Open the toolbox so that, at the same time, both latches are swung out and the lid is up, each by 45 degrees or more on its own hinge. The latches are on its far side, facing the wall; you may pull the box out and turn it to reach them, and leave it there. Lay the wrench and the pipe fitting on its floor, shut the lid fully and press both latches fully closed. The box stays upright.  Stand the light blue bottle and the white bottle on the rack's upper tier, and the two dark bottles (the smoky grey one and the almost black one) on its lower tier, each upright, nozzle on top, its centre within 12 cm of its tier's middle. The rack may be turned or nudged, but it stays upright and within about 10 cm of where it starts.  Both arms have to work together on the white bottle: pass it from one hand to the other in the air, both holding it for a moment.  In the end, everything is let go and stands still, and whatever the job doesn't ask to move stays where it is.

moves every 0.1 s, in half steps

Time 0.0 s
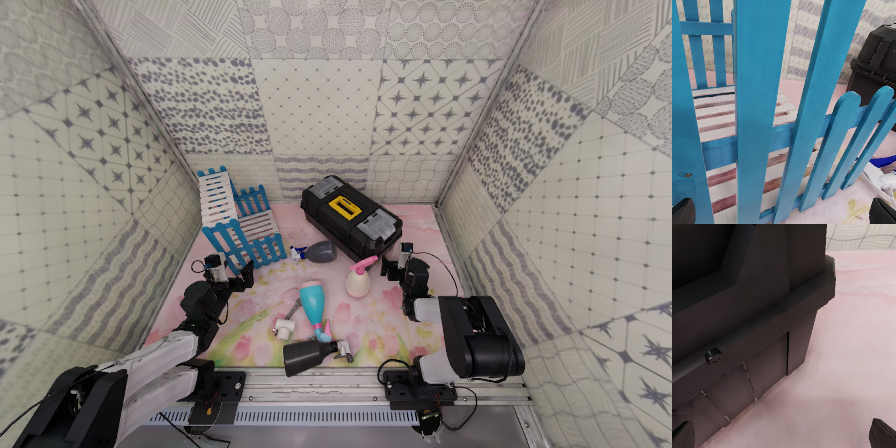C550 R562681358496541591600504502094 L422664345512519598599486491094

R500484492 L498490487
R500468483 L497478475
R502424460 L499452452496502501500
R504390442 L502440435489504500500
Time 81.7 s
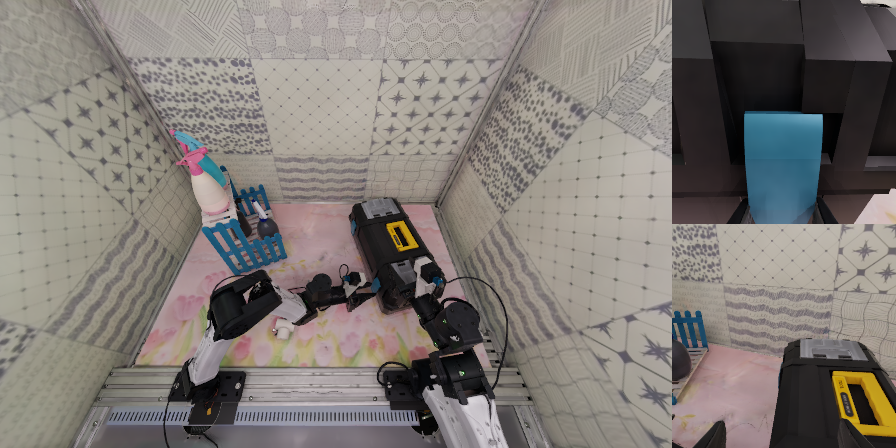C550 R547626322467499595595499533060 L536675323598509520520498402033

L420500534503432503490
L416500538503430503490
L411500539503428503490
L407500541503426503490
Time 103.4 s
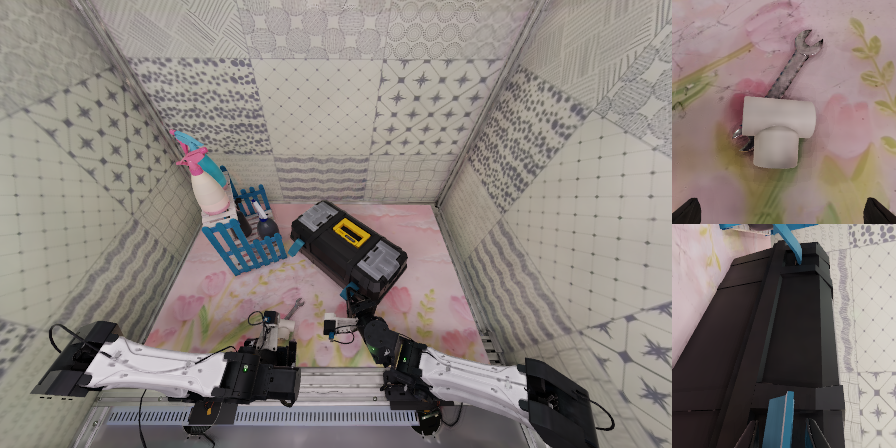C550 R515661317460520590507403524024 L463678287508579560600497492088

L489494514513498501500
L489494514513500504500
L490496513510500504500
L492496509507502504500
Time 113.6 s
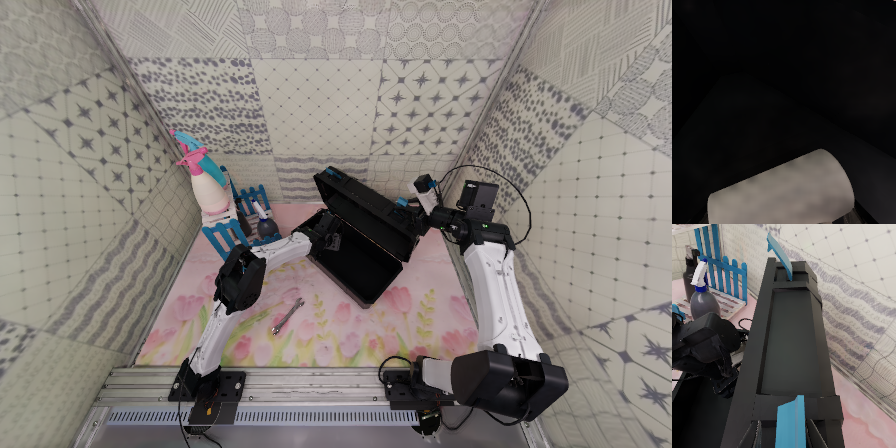C550 R550610358433533567566486573022 L499689388516576563597499476066

L497516506
L497516506500502500527
L497516506500502500527
L497516503500502500524
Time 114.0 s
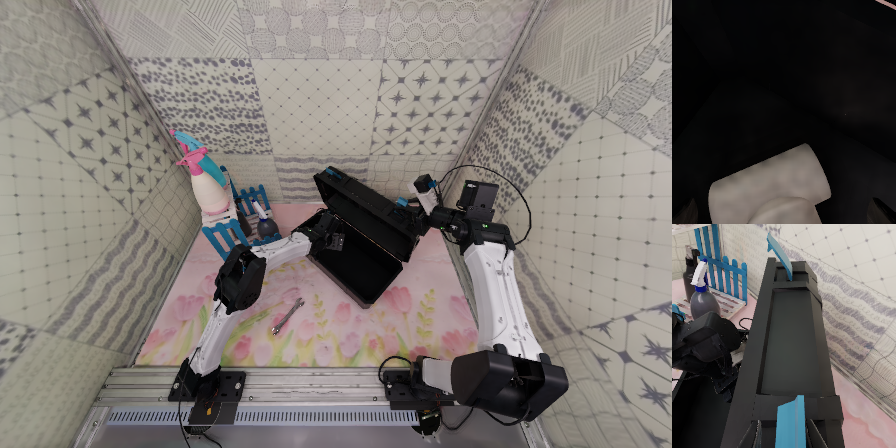C550 R550610358433533567566486573022 L499689389517575563597499475092

L497516500
L499512499
L501504499
hold
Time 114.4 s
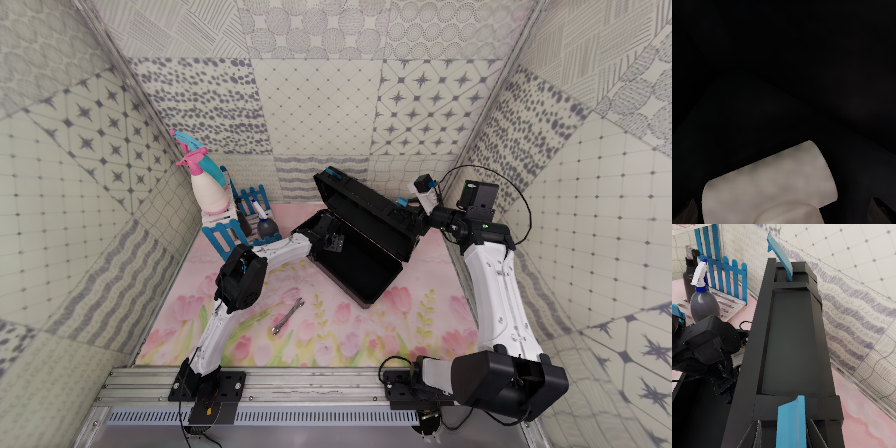C550 R550610358433533567566486573022 L498692388517576563597499475092

L500496500
L500488500
L500478497
L498450493
L497424486
L494386477
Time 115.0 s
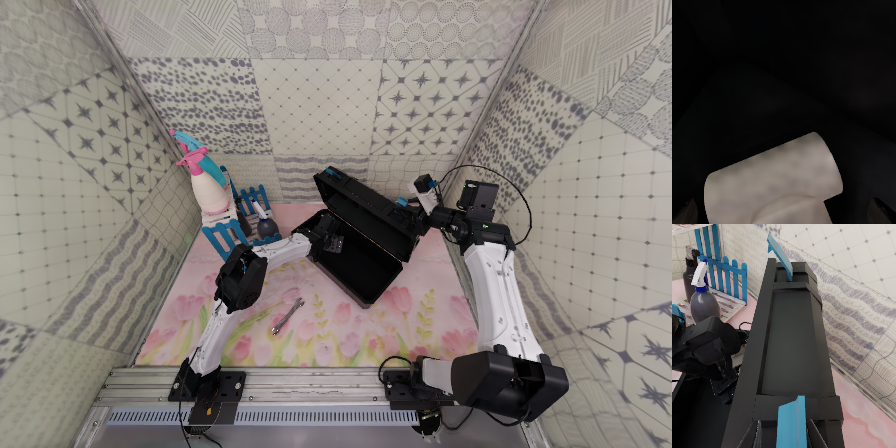C550 R550610358433533567566486573022 L497692387515578561597501475092

L497348472
L494316460507498493500
L491308449508498494500
L478342417504500499500
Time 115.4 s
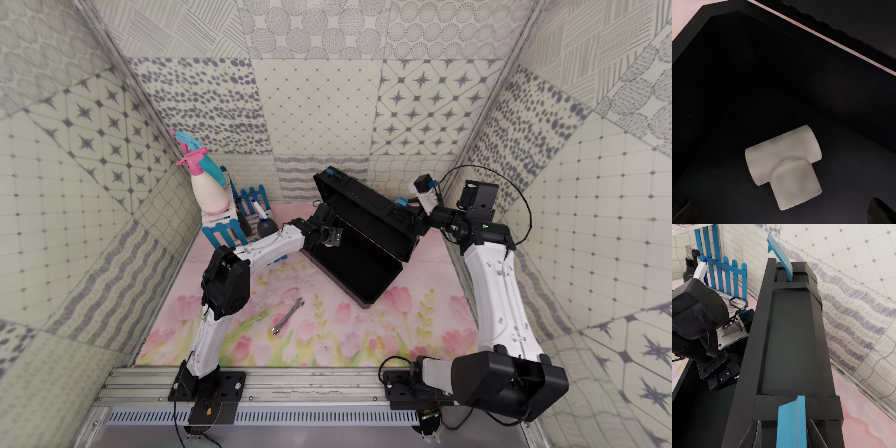C550 R550610358433533567566486573022 L496673383517577562597500474092

L468380393499502504500
L445438365492504511500
L430478351487508516500
L420500344487510516500
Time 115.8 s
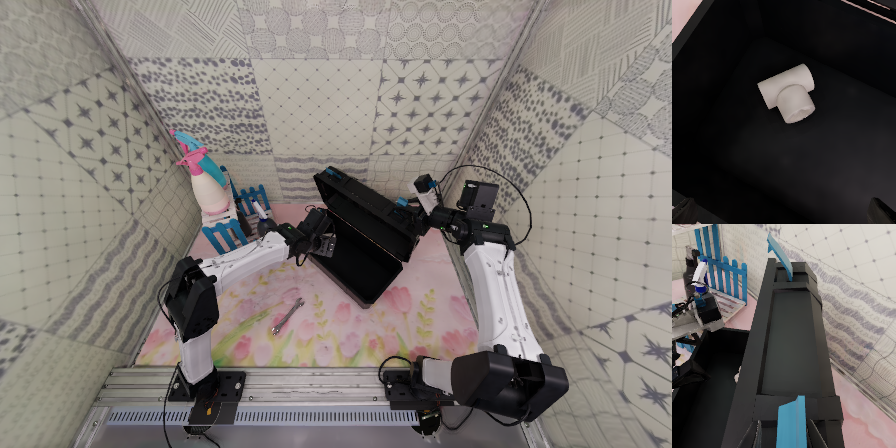C550 R550610358433533567566486573022 L488666363516581556595503469092

L423500347490512513500
L426494352496514507460
L430492357499516501460
L432500361501520499475
